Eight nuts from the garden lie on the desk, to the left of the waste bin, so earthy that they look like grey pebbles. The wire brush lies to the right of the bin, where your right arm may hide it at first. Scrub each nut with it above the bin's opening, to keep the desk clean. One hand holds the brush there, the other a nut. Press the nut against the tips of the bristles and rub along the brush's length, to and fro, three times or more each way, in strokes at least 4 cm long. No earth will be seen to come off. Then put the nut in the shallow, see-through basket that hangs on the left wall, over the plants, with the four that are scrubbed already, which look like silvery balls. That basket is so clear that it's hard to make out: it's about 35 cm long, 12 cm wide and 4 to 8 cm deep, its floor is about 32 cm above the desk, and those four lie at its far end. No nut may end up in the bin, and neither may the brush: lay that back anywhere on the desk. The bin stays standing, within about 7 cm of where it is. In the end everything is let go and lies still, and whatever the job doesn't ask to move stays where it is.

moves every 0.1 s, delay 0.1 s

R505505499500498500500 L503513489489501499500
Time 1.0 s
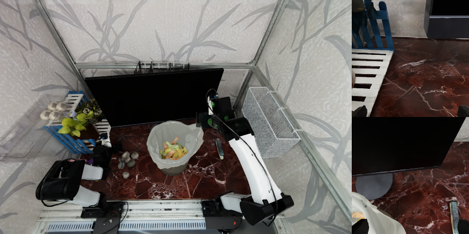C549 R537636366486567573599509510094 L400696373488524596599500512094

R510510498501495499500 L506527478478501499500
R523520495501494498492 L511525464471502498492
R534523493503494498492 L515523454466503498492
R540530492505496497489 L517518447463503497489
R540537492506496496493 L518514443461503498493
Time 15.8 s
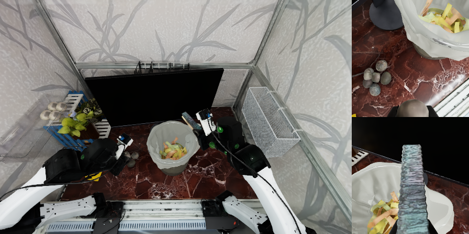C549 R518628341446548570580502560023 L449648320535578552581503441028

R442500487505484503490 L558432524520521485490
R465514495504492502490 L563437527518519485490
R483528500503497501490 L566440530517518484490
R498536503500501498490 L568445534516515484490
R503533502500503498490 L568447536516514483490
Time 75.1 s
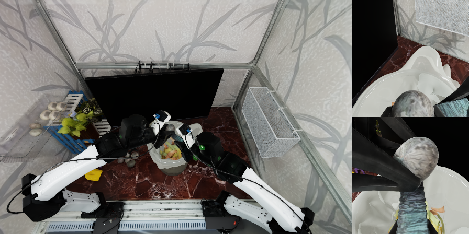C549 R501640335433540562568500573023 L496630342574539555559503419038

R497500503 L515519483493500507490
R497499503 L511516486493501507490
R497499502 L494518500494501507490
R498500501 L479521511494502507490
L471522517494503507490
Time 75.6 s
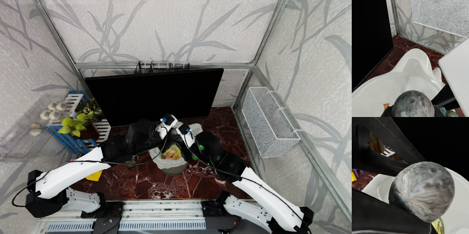C549 R500640336433540562568500573023 L501630339573539556560502420038

L466522520495502507490
R502502498 L467522518496501509490
R503503497 L470523515496501509490
R503503497 L475521510496501509490
R503503497 L478519507496501509490
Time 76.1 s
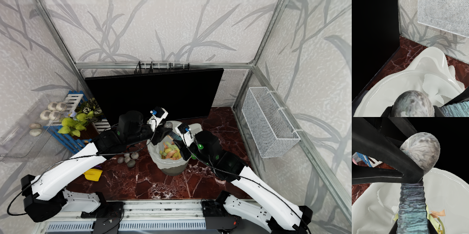C549 R499639336432539563568500573023 L492630347575538554559499419038

R503503498 L495520493496501509490
R502503499 L509522481496501509490
R502502499 L517522475496500509490
R500502501 L522522471495500508490
R498501503 L522522474494500507490
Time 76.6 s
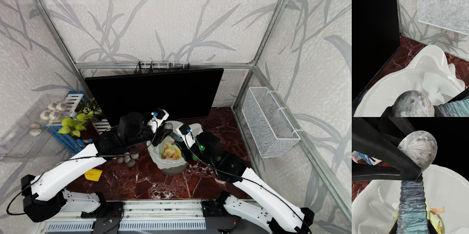C549 R501640335433540562568500574023 L494630345574539555559503419038

R497500503 L521521477494500507490
R497498504 L515517484494500506490
R497496503 L510514487494501506490
R498496502 L493515500494501506490
R498497501 L479518511494502506490
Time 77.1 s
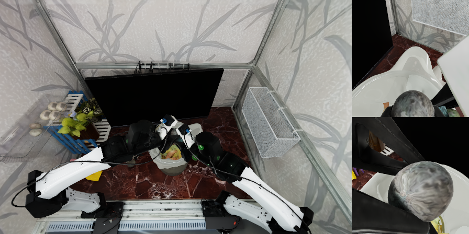C549 R501641335433541562568500573023 L501631339573540556560503420038

R499498501 L472519517494502506490
L466520520495502507490
R502500497 L467521518496501508490
R503501497 L470521515496502509490
R503502497 L476519510496502509490
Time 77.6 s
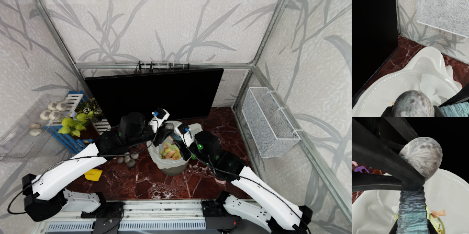C549 R499640336432539562568500573023 L493630346575539554559499419038

R503502497 L479517507496501509490
R503502497 L487503502496501509490
R503501498 L491488499497500508490
R503502499 L489473493497500507490
R501506500 L486464488498500506490
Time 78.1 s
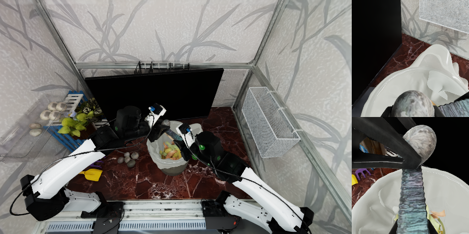C549 R500637335431536563568500574023 L490626349574542553558500419038

R499510501497500497490 L486476488498501505490
R499510501497500497490 L488492491498500505490
R500509501497500497490 L492510495497500507490
R501507500498500498490 L494512496497501506490
R501505499 L495508498498501504490
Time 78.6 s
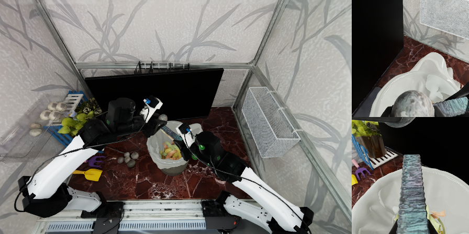C549 R500639336432538562568500574023 L487619347573544553559500419038

R500503499 L496505498499501504490
R500502499 L497504498
L499501498
L499498500
L500496500
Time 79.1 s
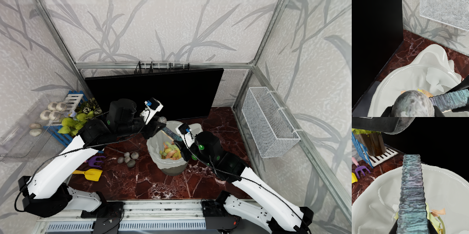C549 R500640335432539562568500574023 L486621346571548552558501419038

L500496500
L501497500
L500498501
hold
hold
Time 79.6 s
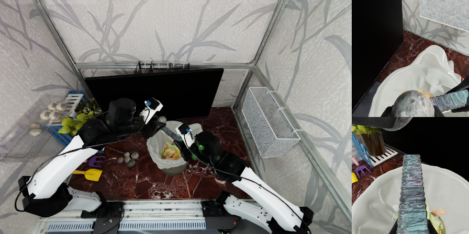C549 R500640335432539562567500574023 L486620346571547552558501419038

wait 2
L480501501499489500490
L459502503498477502490
L432502499498465502490
L412500494497457502490
L403500490497454502490
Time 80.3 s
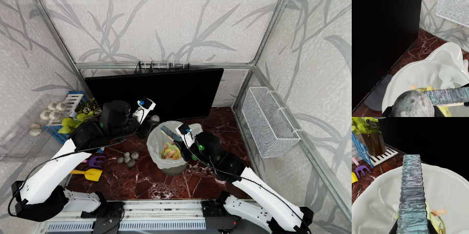C549 R500640335432539562567500574023 L472619346556548568576503435038

L403502490497453502490
L405507491495453503490
L406509491495454503490
L407507490495455502490
L406504488497455501490
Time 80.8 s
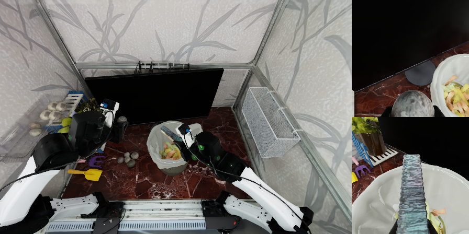C549 R500640335432539562567500574023 L443616342520549585597502476038

L407502487498455501490
L410502486498456501490
L413504487497458500490
L415504487497459500490
L417505487498460500490
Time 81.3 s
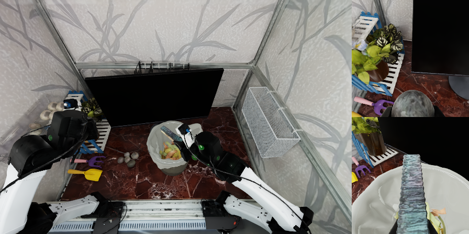C549 R500640335432539562567500574023 L409615340473551582595501530038

L421505486498461499490
L423506487498461499490
L425507489498462498490
L426508491499462497490
L426509494500463497490
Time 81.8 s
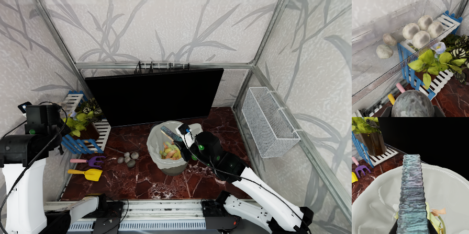C549 R500640335432539562567500574023 L371617333430554548557501582038

L426512494501464497490
L426513493502463496490
L435516494503469496490
L443518496504474496490
L461526497503484496490
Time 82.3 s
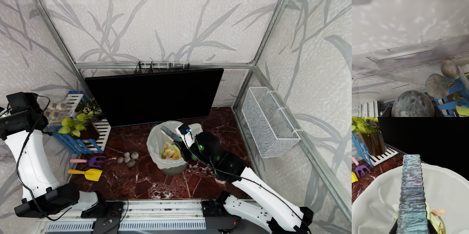C549 R500640335432539562567500574023 L344624332421560513518503598038

L474530499503491495490
L486529502502496495490
L490526504501498495490
L495516503501498498490
L496512500
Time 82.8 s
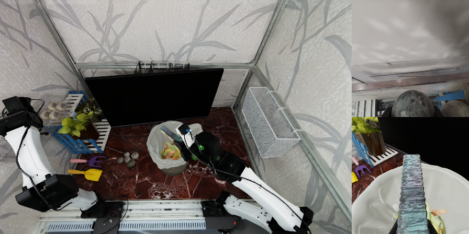C549 R500640335432539562567500574023 L334633332424564506509502600038

L498509498499498499514
L499507498499498499511
L499506497499498499510
L499507497
L499507497
